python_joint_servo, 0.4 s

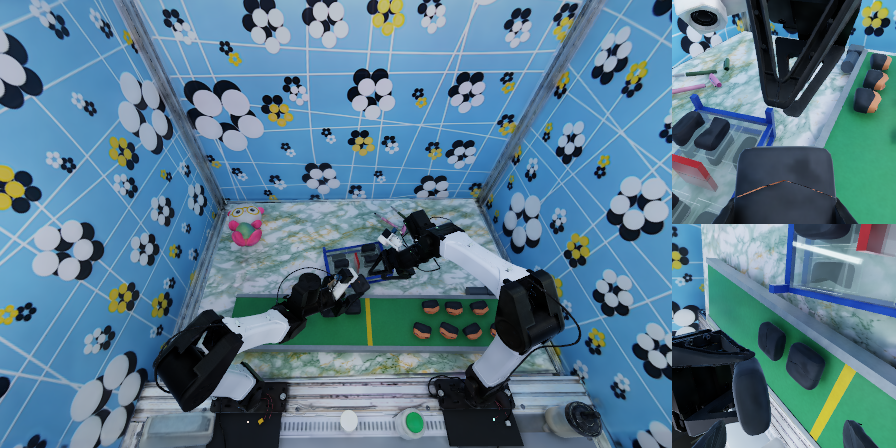R joints 22 99 76 -53 -46 13, 292 -64 162, -10 74 -67, 19 -64 -74, 66. L joints -40 81 26 37 20 9, 258 10 140, 45 -84 -31, -88 -47 -3, 52. Camera -112 64 893, 63 0 -77, -1 -100 -1
right.servo_j([0.376, 1.722, 1.325, -0.929, -0.808, 0.226])
right.gripper.move(0.066)
left.servo_j([-0.693, 1.411, 0.446, 0.653, 0.347, 0.154])
left.gripper.move(0.052)

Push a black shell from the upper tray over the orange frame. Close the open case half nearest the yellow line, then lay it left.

right.servo_j([0.457, 1.490, 1.155, -0.958, -0.399, 0.498])
left.servo_j([-0.720, 1.266, 0.552, 0.005, 0.500, 0.439])
left.gripper.move(0.038)
